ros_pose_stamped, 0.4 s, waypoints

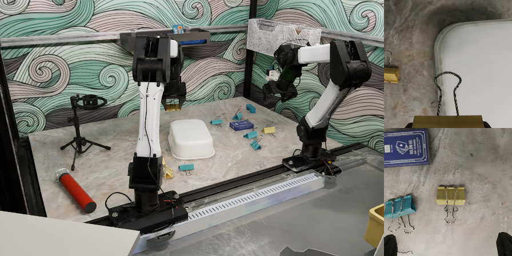R 260 -349 154, 52 -8 -85, -18 -98 -2, 75. L 371 50 159, 28 -15 -95, -39 -92 3, 49. Camera -756 567 603, 81 -43 -39, -47 -88 0
right_pose: {position: {x: 0.2603, y: -0.3490, z: 0.1537}, orientation: {x: 0.958, y: -0.087, z: 0.271, w: 0.017}}
right_gripper: {position: 0.0751}
left_pose: {position: {x: 0.3708, y: 0.0499, z: 0.1592}, orientation: {x: 0.968, y: -0.195, z: 0.153, w: 0.045}}
left_gripper: {position: 0.0492}

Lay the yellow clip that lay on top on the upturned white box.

right_pose: {position: {x: 0.2442, y: -0.3495, z: 0.1397}, orientation: {x: 0.968, y: -0.089, z: 0.232, w: 0.024}}
right_gripper: {position: 0.0741}
left_pose: {position: {x: 0.3717, y: 0.0087, z: 0.1652}, orientation: {x: 0.976, y: -0.170, z: 0.132, w: 0.026}}
left_gripper: {position: 0.0379}
